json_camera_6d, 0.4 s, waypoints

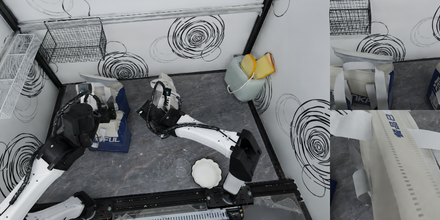R -13 -1 858, 1 -31 95, 98 21 6, 10. L -236 -37 692, -2 -65 76, 100 -2 0, 89. Camera 940, -2 -56 -83
{"right": {"position": [-0.013, -0.001, 0.858], "rotation": [0.216, -0.927, -0.305, 0.976, 0.208, 0.058], "gripper": 0.010}, "left": {"position": [-0.236, -0.037, 0.692], "rotation": [-0.012, -0.756, -0.655, 1.000, -0.020, 0.004], "gripper": 0.089}}

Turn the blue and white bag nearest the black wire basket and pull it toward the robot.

{"right": {"position": [-0.014, 0.005, 0.866], "rotation": [0.236, -0.930, -0.282, 0.972, 0.224, 0.074], "gripper": 0.000}, "left": {"position": [-0.236, -0.037, 0.692], "rotation": [-0.012, -0.756, -0.655, 1.000, -0.020, 0.004], "gripper": 0.089}}
